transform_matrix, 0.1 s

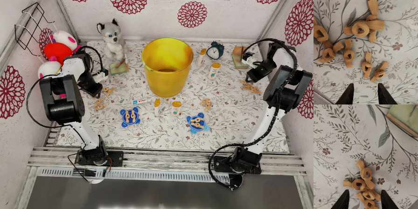R 443 -428 62, 20 12 -97, 59 -81 2, 43. L 298 378 70, 0 1 -100, -50 -86 -1, 34. Camera -190 34 873, 49 3 -87, 5 -100 -1
right matrix: 0.784 0.589 0.196 0.443 0.577 -0.808 0.121 -0.428 0.230 0.018 -0.973 0.062; gripper: 0.043
left matrix: 0.863 -0.505 0.003 0.298 -0.505 -0.863 0.007 0.378 -0.001 -0.007 -1.000 0.070; gripper: 0.034

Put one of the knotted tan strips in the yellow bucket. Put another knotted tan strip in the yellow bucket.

right matrix: 0.784 0.589 0.197 0.444 0.577 -0.808 0.121 -0.428 0.231 0.019 -0.973 0.062; gripper: 0.042
left matrix: 0.864 -0.504 -0.005 0.298 -0.504 -0.864 0.005 0.378 -0.007 -0.002 -1.000 0.068; gripper: 0.035
